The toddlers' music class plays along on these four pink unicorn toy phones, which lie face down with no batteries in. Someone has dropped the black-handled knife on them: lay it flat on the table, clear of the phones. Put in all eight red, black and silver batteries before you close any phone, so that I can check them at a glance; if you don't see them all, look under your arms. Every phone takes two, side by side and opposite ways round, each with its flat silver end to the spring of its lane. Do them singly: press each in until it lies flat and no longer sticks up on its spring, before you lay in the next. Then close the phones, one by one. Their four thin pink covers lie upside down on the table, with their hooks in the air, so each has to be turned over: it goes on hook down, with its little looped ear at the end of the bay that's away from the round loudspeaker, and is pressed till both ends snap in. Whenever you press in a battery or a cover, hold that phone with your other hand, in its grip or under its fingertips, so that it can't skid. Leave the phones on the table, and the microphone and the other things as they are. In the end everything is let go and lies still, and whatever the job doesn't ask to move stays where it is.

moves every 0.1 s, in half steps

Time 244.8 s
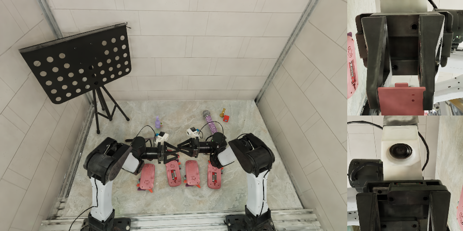C551 R512689358400503498503600499023 L514690350600501501501400501052

L499504506
L501500504
hold
hold
hold
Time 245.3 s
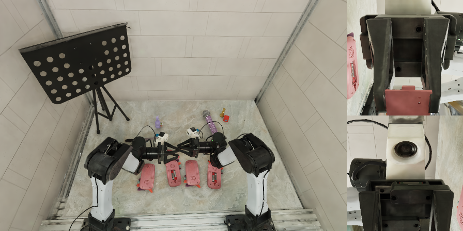C551 R512689358400503498503600499023 L514690351600501502501400502052

hold
hold
hold
L500500500502500499460
L500500500502500499460
L500500500502500499467
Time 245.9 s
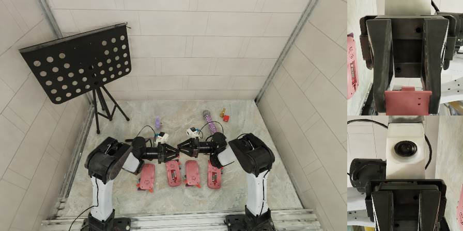C551 R512689358400503498503600499023 L514690351600501502501400502023

L499498498502500499478
L500498500502500499478
L500498500502500499478
hold
hold
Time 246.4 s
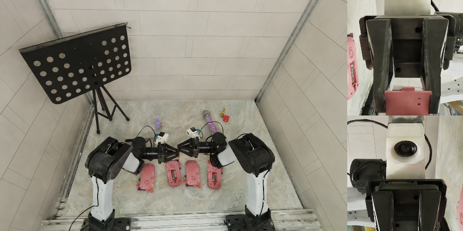C551 R512690358400503498503600498023 L514690351600501502501400502023

R500500500502500499515
R500500500502500499515
R500500500502500499511
hold
hold
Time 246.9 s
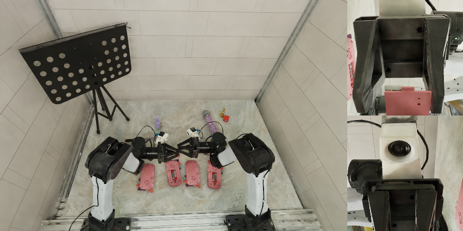C551 R513690358400503498503600498037 L514690351600500502500400501023

hold
R522496500500502500500 L487504499
R545496498 L474504498497500502490
R552498491493512500500 L471506493492496506490
R544498482487520499500 L470506489487492509490
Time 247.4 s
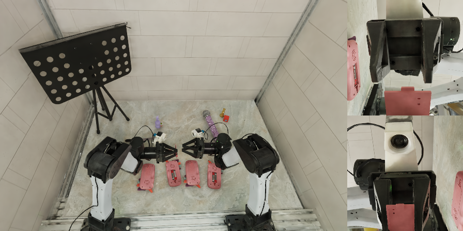C551 R519691359400504502504600496037 L512691352600501504501400502023

R522498468478528496463 L481504479483488514490
R507496468474538494463 L488498482483482517490
R494502467468546488485 L493506483480478524490
R488512469461550483500 L496516483474476530490
R488522472460552477500 L498526480471478535490
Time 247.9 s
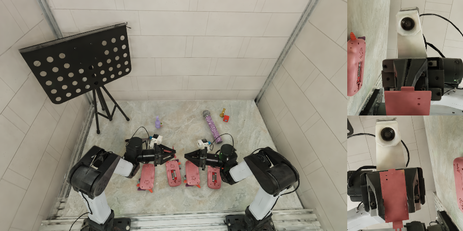C551 R520689347403513521508597478000 L509689349598512515510401514023

R494532477459554472500 L494534480470478540490
R499542477460554467500 L490542478469480546490
R503552476459552462500 L490544478468482549490
R506558474463550457500 L490538478473486553490
R510562472468548454500 L489536476474490554490
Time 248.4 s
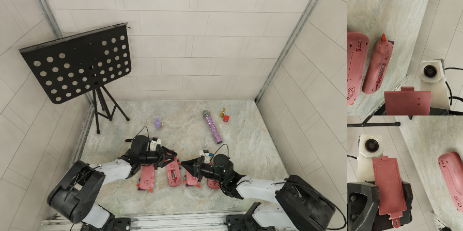C551 R517690337414533539517590461000 L510691347590538522531410530023

R513562469478546450500 L486536473477494558490
R513552474486546449500 L481536469476496560490
R512540479498542451500 L479536466478500564490
R514534481505540455500 L474532462479502565490
R513538491512536460500 L473532460482506569490
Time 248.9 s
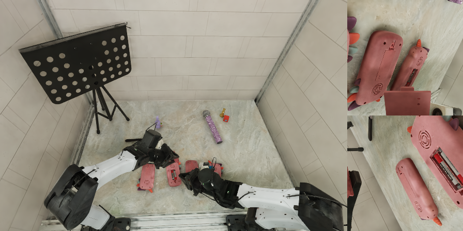C551 R515697327432555548533582453000 L511693345575564519555425538023

R512542496513534466500 L470538460481510571490
R508550512513528474500 L466546458481514574490
R503550518513524484500 L459546455482518576490
R494544523511518495500 L458540454482522576490
R486538522509514503500 L457532455485524576490
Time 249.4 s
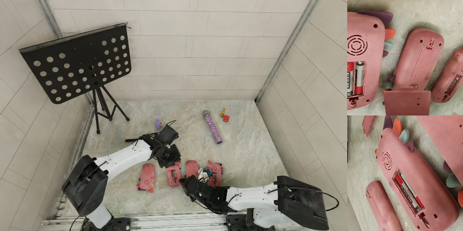C551 R517708326449564558544577454000 L512696342547588509581453535023

R488532518507510507500 L457532455486526575490
R491526511505508507500 L451530454488528574490
R492512510505506507500 L452538455488526567490
R494502509505506507500 L456540460489524558490
R497500507503506505500 L461546464490518546490
